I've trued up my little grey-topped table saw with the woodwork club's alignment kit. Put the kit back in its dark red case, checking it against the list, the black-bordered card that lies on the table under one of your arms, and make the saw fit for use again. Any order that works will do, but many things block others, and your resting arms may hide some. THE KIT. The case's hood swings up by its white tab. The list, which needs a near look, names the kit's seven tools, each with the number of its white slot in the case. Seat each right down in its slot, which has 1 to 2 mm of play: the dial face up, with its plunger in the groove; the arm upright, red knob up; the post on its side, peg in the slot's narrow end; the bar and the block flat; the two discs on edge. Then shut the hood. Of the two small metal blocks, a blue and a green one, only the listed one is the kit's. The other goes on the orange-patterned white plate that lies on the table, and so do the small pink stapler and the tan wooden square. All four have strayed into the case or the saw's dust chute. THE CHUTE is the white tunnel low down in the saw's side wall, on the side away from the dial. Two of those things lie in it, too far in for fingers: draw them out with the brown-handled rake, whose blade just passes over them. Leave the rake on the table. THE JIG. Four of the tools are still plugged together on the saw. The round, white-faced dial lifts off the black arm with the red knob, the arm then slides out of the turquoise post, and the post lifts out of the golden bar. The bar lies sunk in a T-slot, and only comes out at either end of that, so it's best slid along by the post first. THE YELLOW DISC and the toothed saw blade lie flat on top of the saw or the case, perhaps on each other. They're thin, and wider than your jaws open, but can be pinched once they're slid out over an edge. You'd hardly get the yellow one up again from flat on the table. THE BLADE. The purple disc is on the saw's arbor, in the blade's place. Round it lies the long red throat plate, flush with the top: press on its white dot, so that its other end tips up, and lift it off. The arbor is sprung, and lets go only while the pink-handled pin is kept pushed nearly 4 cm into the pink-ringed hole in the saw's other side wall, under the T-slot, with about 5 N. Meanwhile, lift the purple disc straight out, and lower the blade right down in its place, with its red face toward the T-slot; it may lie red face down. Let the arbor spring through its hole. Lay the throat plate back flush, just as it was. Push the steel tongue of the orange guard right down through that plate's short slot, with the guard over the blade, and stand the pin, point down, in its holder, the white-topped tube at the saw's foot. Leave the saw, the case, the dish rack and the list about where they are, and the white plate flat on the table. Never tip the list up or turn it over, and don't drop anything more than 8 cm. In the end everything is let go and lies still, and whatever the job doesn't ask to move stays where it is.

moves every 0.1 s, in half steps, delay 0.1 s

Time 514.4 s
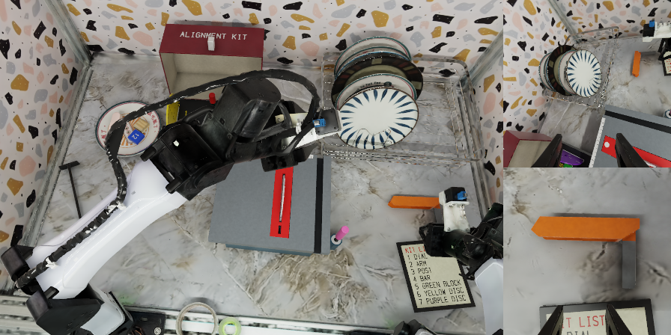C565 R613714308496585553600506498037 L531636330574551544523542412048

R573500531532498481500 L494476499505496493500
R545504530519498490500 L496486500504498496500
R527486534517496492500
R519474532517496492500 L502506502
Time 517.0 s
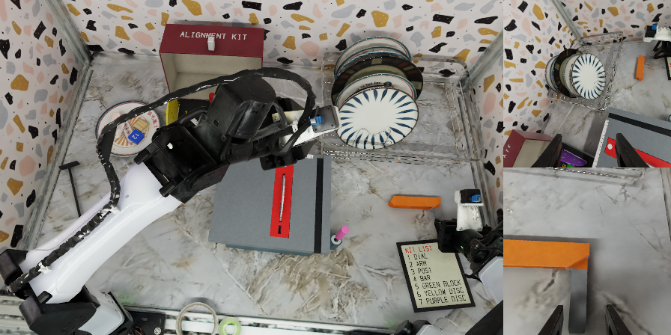C565 R625720316503575566600498498037 L530633330574548546526543414048

R493522493494504503500
R495522490494504503500
R493522491494504503500
R493522489492504503500
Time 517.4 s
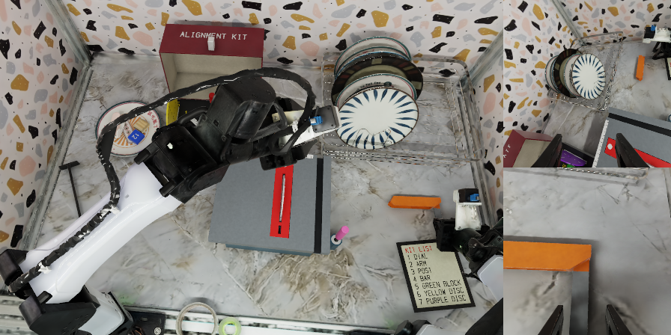C565 R625720317503575566600498498037 L530633330574548546526543414048

R491522489492502505500
R491518491494502503500
R495512492
R496506496
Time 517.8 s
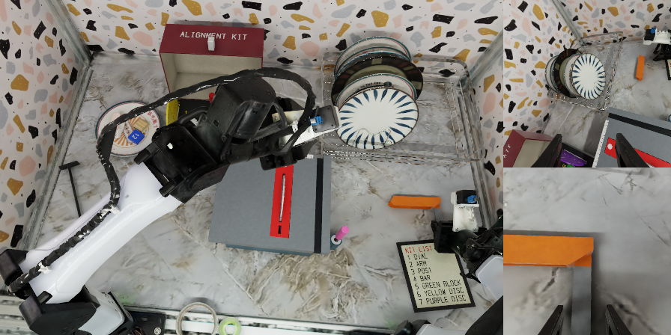C565 R625723315503577564600499497037 L530633330574548546526543414048

hold
R502496502
hold
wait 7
R500498502500500500462
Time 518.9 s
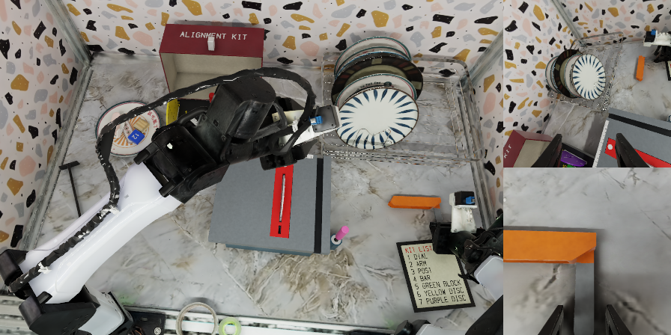C565 R624724315503577564600499496037 L530633330574548546526543414048

R500498502500500500462
R500498502500500500484
R500498502500500500485
R500498502500500500485
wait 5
R493486493496500504490
R484476483491498509490
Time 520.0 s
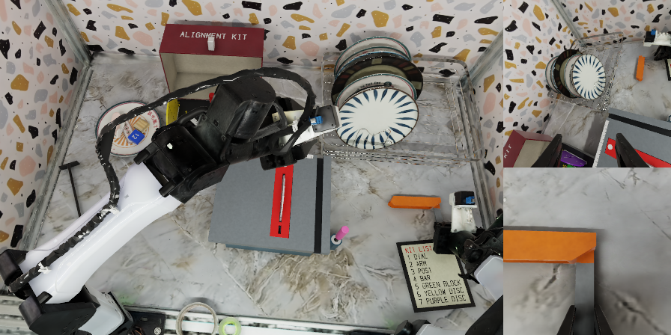C565 R624723315503577563600499496016 L530633330574548546526543414048

R487450493498496504490
R494430505506492497490
R489400531530476477490
R476376550549458461490
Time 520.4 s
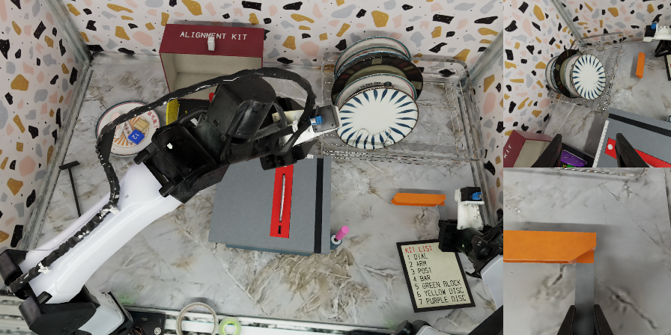C565 R624715315503577564600498497016 L530633330574548546526543414048

R454354562563442446490
R442342570572434435490
R428344565576432429490
R417352556576432427490
